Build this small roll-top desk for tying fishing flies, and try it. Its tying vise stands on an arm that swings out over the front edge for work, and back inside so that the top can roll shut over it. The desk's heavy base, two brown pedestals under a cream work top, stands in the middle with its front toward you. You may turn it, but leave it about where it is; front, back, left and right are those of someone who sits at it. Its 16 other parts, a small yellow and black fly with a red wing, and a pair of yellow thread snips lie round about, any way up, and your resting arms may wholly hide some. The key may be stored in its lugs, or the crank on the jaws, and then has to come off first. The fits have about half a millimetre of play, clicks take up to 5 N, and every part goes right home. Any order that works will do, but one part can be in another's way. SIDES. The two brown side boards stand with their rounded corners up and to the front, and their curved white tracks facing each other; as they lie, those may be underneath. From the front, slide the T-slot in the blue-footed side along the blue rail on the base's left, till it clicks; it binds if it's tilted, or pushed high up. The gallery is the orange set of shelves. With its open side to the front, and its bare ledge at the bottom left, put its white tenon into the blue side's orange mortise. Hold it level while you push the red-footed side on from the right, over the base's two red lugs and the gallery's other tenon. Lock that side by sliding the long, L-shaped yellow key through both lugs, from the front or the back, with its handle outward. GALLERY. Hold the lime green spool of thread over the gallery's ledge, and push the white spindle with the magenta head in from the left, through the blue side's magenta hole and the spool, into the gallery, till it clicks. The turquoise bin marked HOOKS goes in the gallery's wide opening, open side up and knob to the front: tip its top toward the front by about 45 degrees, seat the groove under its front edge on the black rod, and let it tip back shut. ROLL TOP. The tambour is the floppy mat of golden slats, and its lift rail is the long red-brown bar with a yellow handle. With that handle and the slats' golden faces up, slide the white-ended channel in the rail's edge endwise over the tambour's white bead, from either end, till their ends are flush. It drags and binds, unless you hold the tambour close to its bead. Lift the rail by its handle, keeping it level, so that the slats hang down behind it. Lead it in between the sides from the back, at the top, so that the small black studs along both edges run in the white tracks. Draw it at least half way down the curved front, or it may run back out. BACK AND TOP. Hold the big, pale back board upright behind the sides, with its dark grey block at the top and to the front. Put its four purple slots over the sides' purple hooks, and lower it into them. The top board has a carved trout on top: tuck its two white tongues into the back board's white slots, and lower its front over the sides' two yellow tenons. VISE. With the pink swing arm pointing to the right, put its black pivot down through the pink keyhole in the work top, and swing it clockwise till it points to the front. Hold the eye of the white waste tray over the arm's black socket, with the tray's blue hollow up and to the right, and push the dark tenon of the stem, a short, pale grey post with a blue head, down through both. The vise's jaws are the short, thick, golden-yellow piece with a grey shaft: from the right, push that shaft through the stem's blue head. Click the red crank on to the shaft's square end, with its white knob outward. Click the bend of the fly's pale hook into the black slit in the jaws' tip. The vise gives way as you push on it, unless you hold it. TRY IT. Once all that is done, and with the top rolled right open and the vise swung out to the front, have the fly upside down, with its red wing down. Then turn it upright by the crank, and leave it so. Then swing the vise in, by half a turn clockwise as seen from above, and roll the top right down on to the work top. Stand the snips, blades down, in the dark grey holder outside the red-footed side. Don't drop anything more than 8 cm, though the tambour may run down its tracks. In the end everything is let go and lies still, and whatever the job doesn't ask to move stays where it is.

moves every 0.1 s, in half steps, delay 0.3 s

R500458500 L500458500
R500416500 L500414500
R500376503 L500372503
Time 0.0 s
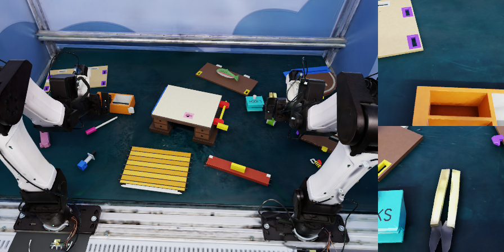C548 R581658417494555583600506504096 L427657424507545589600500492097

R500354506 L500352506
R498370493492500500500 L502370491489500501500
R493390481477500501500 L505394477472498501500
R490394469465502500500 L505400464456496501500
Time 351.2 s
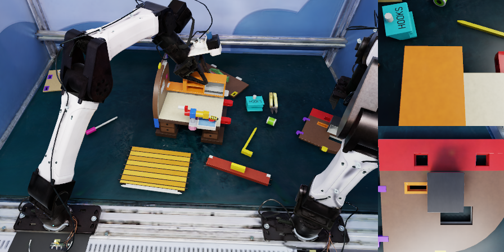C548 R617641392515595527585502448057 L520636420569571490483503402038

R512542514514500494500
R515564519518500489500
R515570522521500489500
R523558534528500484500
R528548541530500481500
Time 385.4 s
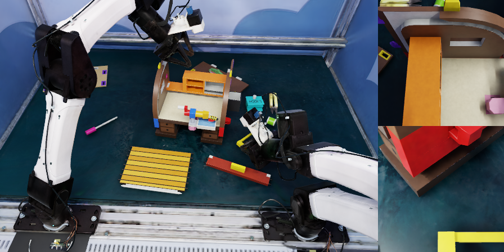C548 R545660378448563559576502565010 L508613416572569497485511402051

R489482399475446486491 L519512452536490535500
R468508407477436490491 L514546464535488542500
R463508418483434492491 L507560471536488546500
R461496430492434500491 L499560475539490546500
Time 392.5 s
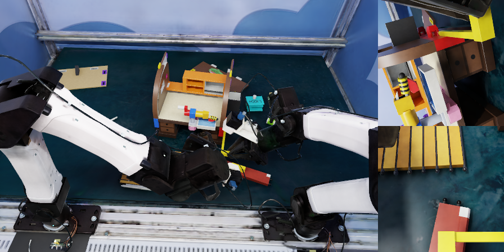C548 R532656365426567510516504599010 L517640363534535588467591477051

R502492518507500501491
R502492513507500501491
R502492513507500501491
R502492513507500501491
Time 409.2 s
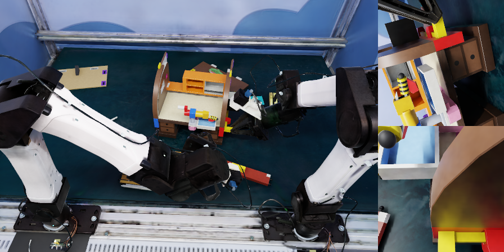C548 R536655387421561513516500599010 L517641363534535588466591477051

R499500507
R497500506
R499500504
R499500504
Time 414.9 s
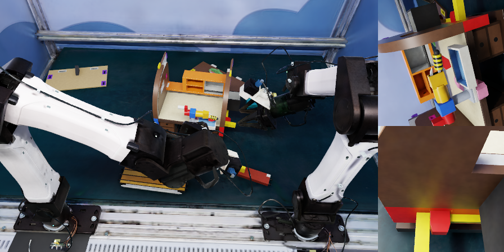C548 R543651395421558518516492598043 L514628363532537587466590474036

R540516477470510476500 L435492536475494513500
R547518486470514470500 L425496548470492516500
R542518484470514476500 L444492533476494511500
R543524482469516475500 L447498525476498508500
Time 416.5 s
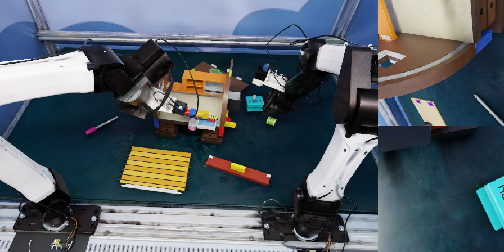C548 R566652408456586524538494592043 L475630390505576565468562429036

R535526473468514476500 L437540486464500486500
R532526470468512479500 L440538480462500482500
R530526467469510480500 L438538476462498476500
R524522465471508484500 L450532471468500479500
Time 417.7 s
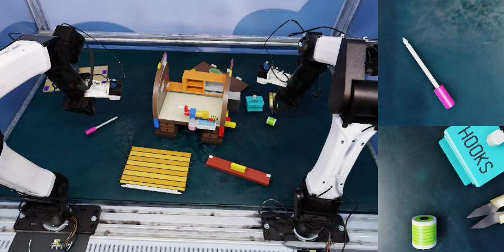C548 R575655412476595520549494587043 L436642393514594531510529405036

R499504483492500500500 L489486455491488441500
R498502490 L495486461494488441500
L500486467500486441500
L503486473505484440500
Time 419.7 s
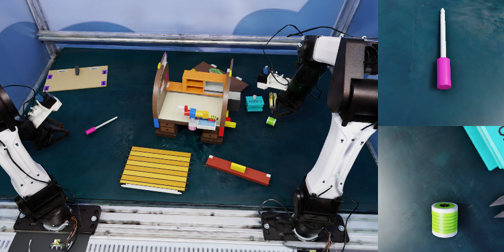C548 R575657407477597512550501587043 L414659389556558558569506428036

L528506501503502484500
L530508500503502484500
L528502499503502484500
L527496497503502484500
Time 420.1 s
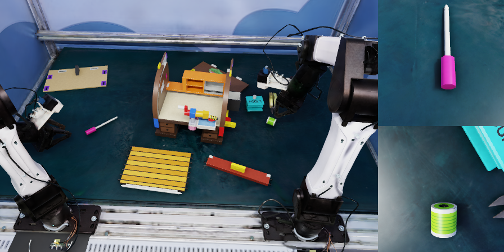C548 R575657407477597512550501587043 L414661390556558559569507428036

L527492497503502484500
L528492496501502484500
L528492493501502484500
L528492493501504484500
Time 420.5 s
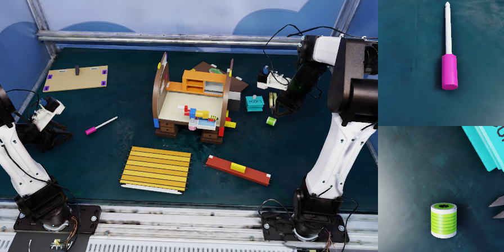C548 R575656407477597512550501587043 L414663390556557560569507428035

L522492493502502486500
L518494495501502490500
L512496495501502493500
L506498497
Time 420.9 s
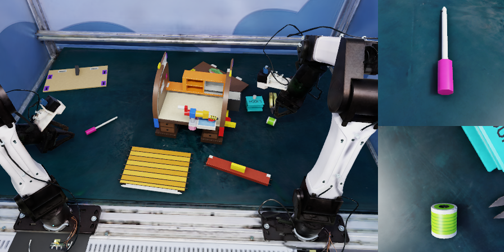C548 R575656407477596512550501587043 L416663390558555560569505428035

hold
hold
hold
hold
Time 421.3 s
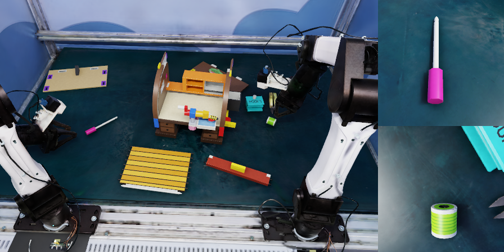C548 R575656407477596512550501587043 L418662389561552560569502428035

hold
hold
hold
R494522503 L512512516
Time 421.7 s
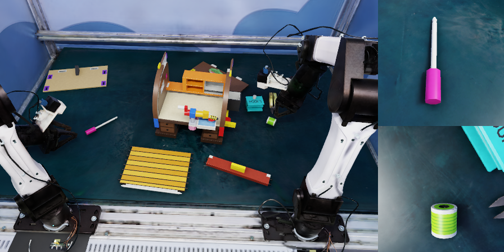C548 R575656407477596512550501587043 L418662389561552559569502427035

R490540505 L524522527
R490542505 L524524524
R492548503 L518524525
R495542506 L510522528500492503500
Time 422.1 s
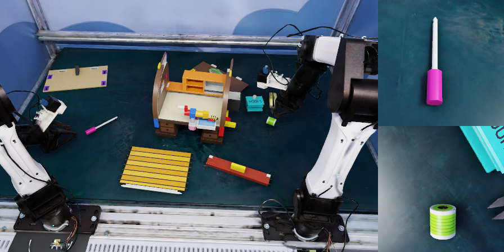C548 R574658408477596513549500587043 L420663391562552559567504426035

R496534504 L505518524499492504500
R494532503 L507518522499494504500
R497530503 L501518523499494504500
R496530502 L502520518499494504500
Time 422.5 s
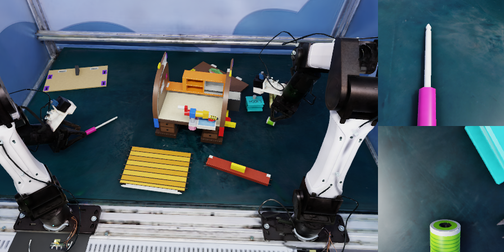C548 R573663408476596512549501587043 L424665393563551558567503426035

R499526499 L499518513497494506500
R499524499 L499516513497494506500
R499526499 L499516516497494506500
R497528497 L502518513499494504500
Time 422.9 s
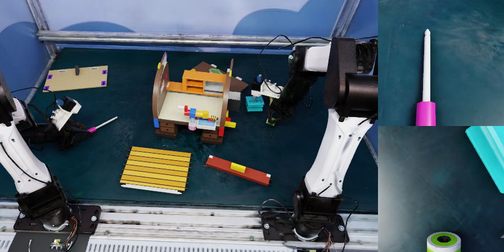C548 R572666409476596513549501587043 L426667395563551558567502426035

R497530497 L502520513499494504500
R498524496 L498516511499494504500
R501518496 L493510510499494507500
R501514496 L493508507499494507500
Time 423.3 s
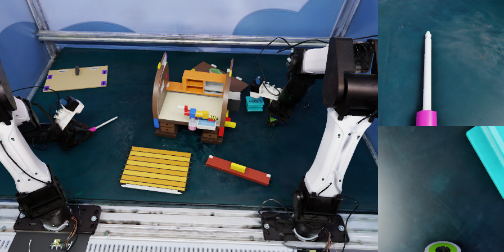C548 R572668410476596513549500587043 L427668397563551558567501426035

R503512494 L493506505499494507500
R503512494 L493506505500496506500
R501512493 L493506505500496506500
R503508494 L494504503500496506500
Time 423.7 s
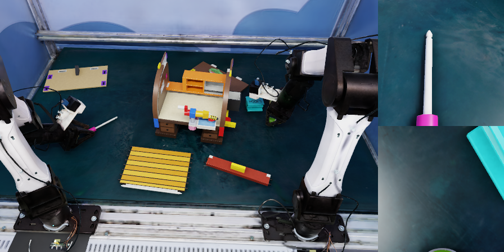C548 R571669410476596513549500587043 L428669397563552558568501426035

R503504497 L496502502
hold
L497496503
L499496504
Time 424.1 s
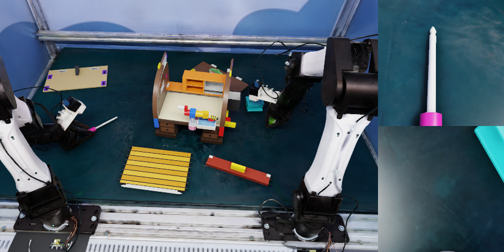C548 R571671409476596512549501587043 L427670398561553559569502427035

L500496503
hold
hold
hold
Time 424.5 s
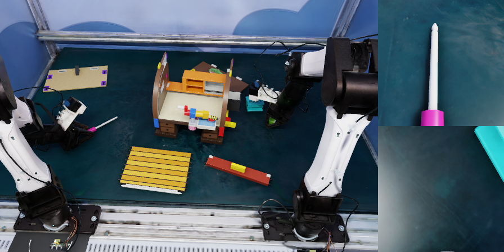C548 R571671409476596512549501587043 L427670398560554559569502428035

R501500501500500500460 L500500500500500500465
R500500500500500500460 L500500500500500500465
R500500500500500500478 L500500500500500500486
R500500500500500500478 L500500500500500500488
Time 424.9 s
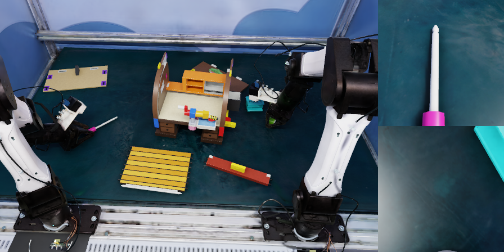C548 R572671409476596512549501587023 L427670398560554560569503428014

R500500500500500500478 L500500500500500500488
L500498500500500500488
hold
hold
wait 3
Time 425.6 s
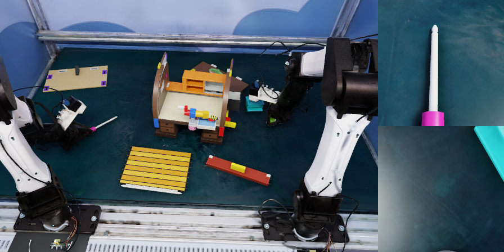C548 R572671409476596512549501587023 L427670398560553560569503428013

R500476500 L501478499
R500452500 L501454499
R504418493 L501432511507504501490
R507384490 L500422527514508502490
R506370484507500498490 L503440535520512505490
R500370476506500500490 L509456535523516505490
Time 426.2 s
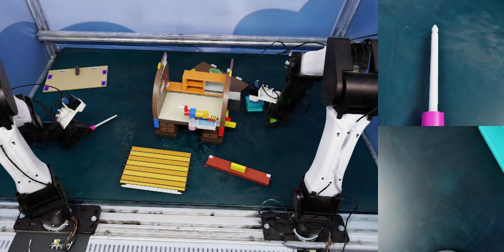C548 R571670408476597510549503587023 L427666398559553560569504428013

R500382467501498499490 L512466538527518506490
R500418470 L507470534526516504490
R496418472500498500490 L505472539530516506490
R491412471501496499490 L508472542533516505490
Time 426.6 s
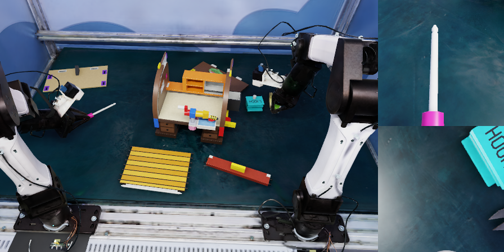C548 R572653408477596513550500587023 L427658402560551562566512426013

R487392472507496498490 L511472548536518508490
R489406479508496497490 L508472539530516506490
R478410477508496497490 L506470541533516505490
R469414475507494498490 L506470544534518507490
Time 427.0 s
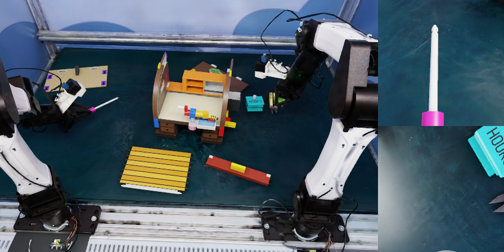C548 R571643405477597512549501587023 L428655406562546563561522424013

R462404476508494497490 L512470546539520508490
R472418480510496498490 L509474538532516507490
R464424483513496498490 L510474536533516508490
R451432485513496498490 L512472538536518508490
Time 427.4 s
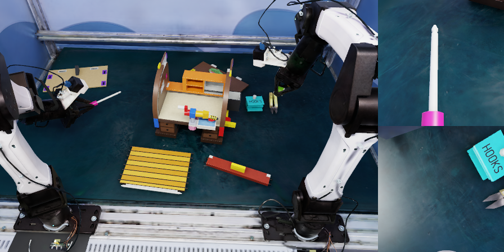C548 R567632404478596514546498589023 L430652411565541565555533424013

R433428491515494495490 L516472542539520508490
R450436495515498498490 L512476535532516507490
R450446498517498496490 L513474533533516508490
R445454504517498496490 L513472533536516508490
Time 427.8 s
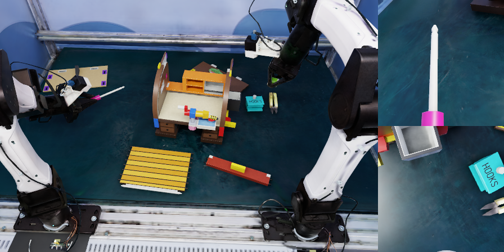C548 R558623403479596518541492591023 L432650416568534565548546425013

R427452509522496496490 L517472537540520509490
R444456511520498499490 L513476531532516507490
R447462517518500498490 L513476531533516508490
R442462526521500498490 L517474529536516508490
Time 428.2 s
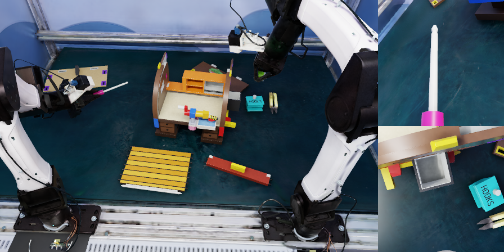C548 R550619402480596521537488592023 L435648419571529564543555428013

R424458528525496496490 L521476530537518509490
R439464523520496499490 L515480525532516507490
R443460524521498500490 L515478525533516508490
R440456527523498499490 L515476525536516508490
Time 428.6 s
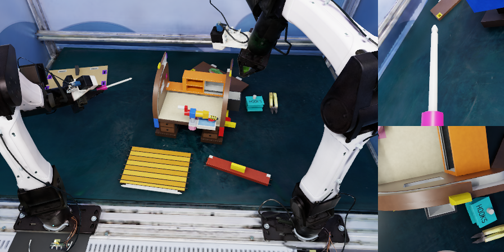C548 R539615403482595526532481593023 L437645422574524563536565433013

R425450529525496499490 L523478526539518511490
R437458522521496500490 L517482520530514508490
R442462523520498499490 L517482520533514508490
R440462524521498498490 L519482520536516508490
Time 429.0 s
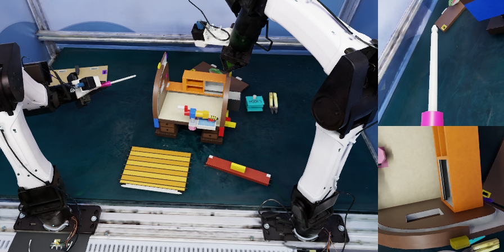C548 R526612405482593532526473593023 L441643425578518560529575441013

R424458528524496497490 L524484521537518509490
R443468516518496500490 L516486518530514508490
R449488518517498499490 L516482518533514508490
R447500525518500498490 L518484516536514508490
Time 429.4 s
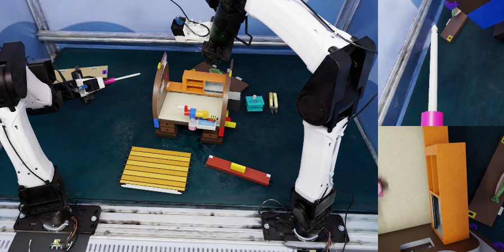C548 R517609408482591538522466591023 L444641426581514558523582448013

R430508536523498499490 L525488517537516509490
R438500530519498503490 L519492512529514507490
R446508532519498506490 L516488512533514508490
R455514538520500507490 L518488513536514508490
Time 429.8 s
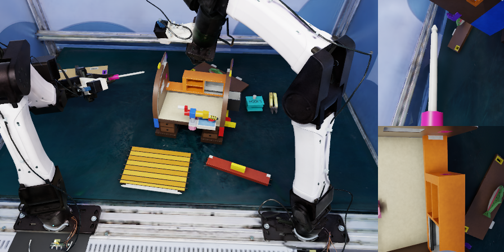C548 R508610409484590541517461591023 L447639428584509554518589458013

R450530541519500506490 L522490512537516509490
R450550538516500503490 L529490510543518512490
R448556537514500505490 L532488510549520512490
R459550533513500506490 L525490509550520510490
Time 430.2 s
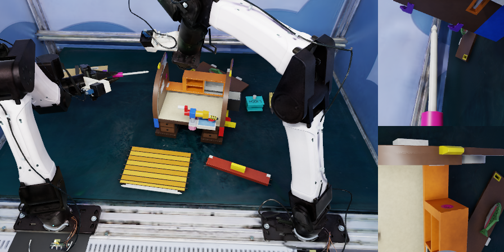C548 R500616412484588545514457589023 L450637428587505549512594469013

R468534533515502508490 L517494508547520510490
R475518534515502511490 L500496506540514509490
R479512532513502509490 L488494508533510508490
R483510533512502508490 L504500504523506505490
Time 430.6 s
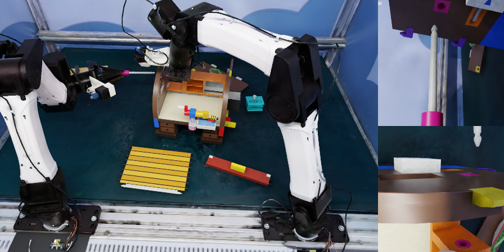C548 R495628414485588545512456589023 L455636429591500540506599487013

R489508536510502507490 L523506502513504504490
R494504530509502505490 L521510503509502502490
R496504531507500504490 L513512504
R500506535507500504490 L502510507
